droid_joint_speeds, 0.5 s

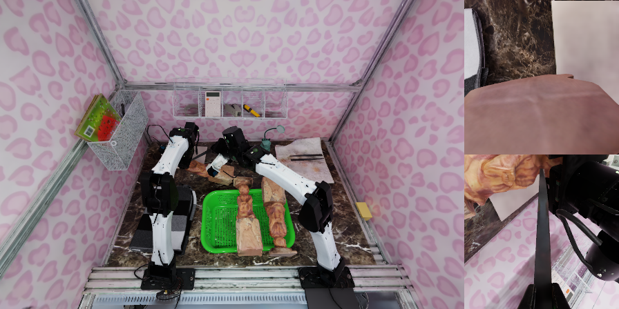R joints 44 122 119 -27 0 -117, 444 128 266, 62 61 -50, 1 63 77, 15. L joints -8 125 120 -75 -20 -89, 467 291 142, 21 31 -93, 97 -15 17, 53. Camera -119 52 889, 65 0 -76, -1 -100 -1

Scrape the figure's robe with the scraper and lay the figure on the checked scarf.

[-0.09, -0.25, -0.40, 0.02, 0.00, 0.00, 1.00, 0.00, 0.00, 0.00, 0.00, 0.00, 0.00, 0.85]
